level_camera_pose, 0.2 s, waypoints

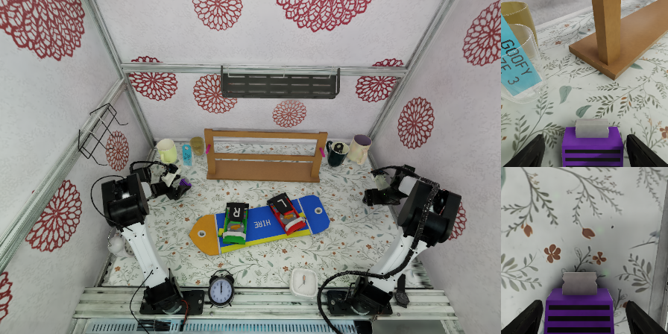R 550 854 530, -1 94 35, 100 0 5, 79. L -301 849 616, 63 45 63, 69 3 -72, 77. Camera 876, 1 77 64, 100 -1 0
R638713382499594535600500505079 L425712404563545563569503428077

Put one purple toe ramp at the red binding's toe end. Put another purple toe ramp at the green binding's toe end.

R637715382498594534600500505080 L426716404564546562569501428076
